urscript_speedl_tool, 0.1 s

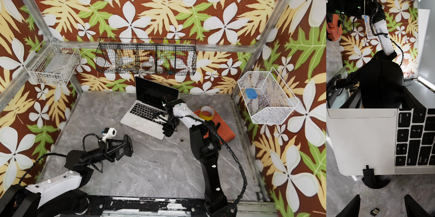R 46 837 496, -8 100 6, 43 -2 90, 66. L -157 630 290, 94 -22 25, -22 -98 -4, 56. Camera 888, 0 79 61, 100 0 0

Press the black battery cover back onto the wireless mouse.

speedl(in_tool([0.000, 0.000, 0.000, -0.02, -0.01, 0.04]), a=5) # right
rq_move(76) # right
speedl(in_tool([0.000, 0.000, 0.000, 0.00, 0.00, 0.00]), a=5) # left
rq_move(131) # left
